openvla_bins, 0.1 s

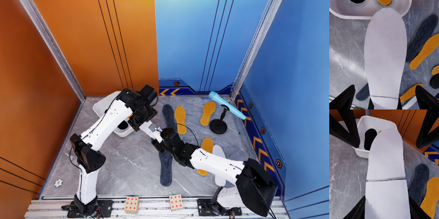R -39 134 808, -51 -22 83, 70 -67 25, 55. L -100 64 802, 6 42 91, 72 -65 25, 90. Camera 878, -1 -65 -76

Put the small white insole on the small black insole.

128 128 127 128 128 128 103 128 128 128 128 128 128 255
